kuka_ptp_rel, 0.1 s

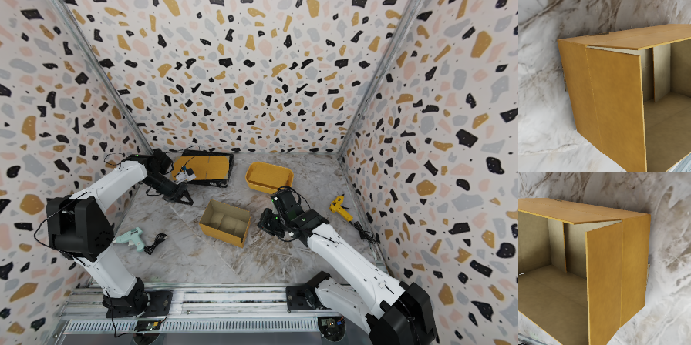R joints 30 63 46 -39 -19 56, 217 -116 155, 30 55 -78, -22 -76 -61, 0. L joints -7 108 89 -75 37 16, 323 166 148, -12 -59 -80, -33 -73 60, 0. Camera -62 -91 791, 64 -3 -77, -3 -100 2

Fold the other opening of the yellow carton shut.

R: PTP_REL {A1 -0.05, A2 -0.05, A3 -0.11, A4 0.07, A5 -0.08, A6 0.05}
L: PTP_REL {A1 0.01, A2 0.08, A3 0.08, A4 -0.20, A5 0.06, A6 0.05}
